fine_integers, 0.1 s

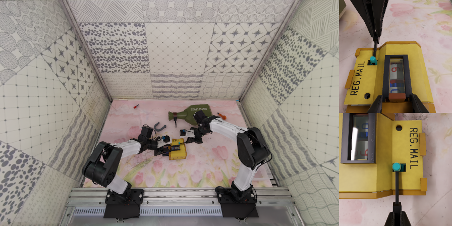R 297 -66 72, -6 49 -87, 100 9 -1, 8. L 246 63 79, 7 -86 -51, -100 -7 -1, 34. Camera -128 62 882, 63 0 -77, 0 -100 0
29716,-6636,7229,-18346,-19972,-4717,819,24644,6294,7915,16558,-15499,9611,3411

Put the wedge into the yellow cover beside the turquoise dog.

29614,-6528,7238,-18478,-19886,-4666,0,23686,7401,5313,17518,-15418,8436,0
